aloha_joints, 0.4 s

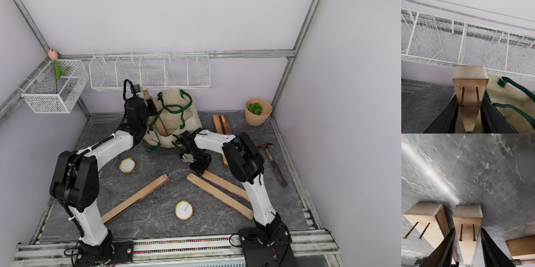R joints 36 125 92 -65 3 -18, 306 -91 25, -9 -13 -99, 81 -59 0, 45. L joints -22 106 79 18 -19 -13, 548 143 287, 99 -5 -15, -2 -98 18, 32. Camera -135 -24 855, 63 -7 -77, -10 -99 2
[-0.379, 1.847, 1.379, 0.320, -0.329, -0.234, 0.33, 0.637, 2.173, 1.599, -1.141, 0.054, -0.307, 0.47]

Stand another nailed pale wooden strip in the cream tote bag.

[-0.379, 1.847, 1.379, 0.320, -0.329, -0.234, 0.00, 0.633, 2.175, 1.580, -1.119, 0.045, -0.304, 0.48]
